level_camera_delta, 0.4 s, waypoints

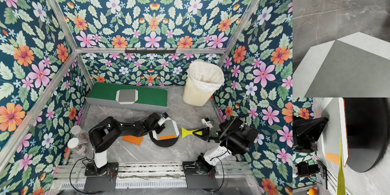R 329 770 331, -88 39 27, 40 92 -2, 7. L 136 809 415, 68 60 42, 53 0 -85, 0. Camera 898, 1 77 64, 100 -1 0

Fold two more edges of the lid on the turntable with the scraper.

R490494510497500506493 L508508502499500501500
